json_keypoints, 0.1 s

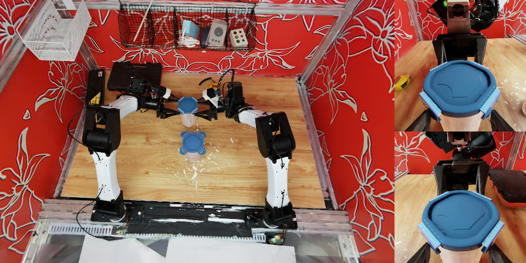R 439 3 121, -1 99 -17, 100 1 0, 64. L 439 91 128, 1 -98 -18, -100 0 -4, 63. Camera -112 -10 908, 48 1 -88, 4 -100 1
{"right": {"points": [439.8, -115.1, 142.0, 396.8, 2.8, 121.4, 480.8, 3.5, 121.4]}, "left": {"points": [438.0, 209.3, 149.2, 397.3, 91.2, 126.6, 480.0, 91.1, 129.7]}}

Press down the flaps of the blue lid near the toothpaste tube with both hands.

{"right": {"points": [439.5, -118.1, 143.2, 397.1, -0.2, 122.6, 479.8, 0.5, 122.3]}, "left": {"points": [436.6, 211.1, 143.2, 396.2, 92.9, 120.7, 478.8, 93.4, 121.4]}}
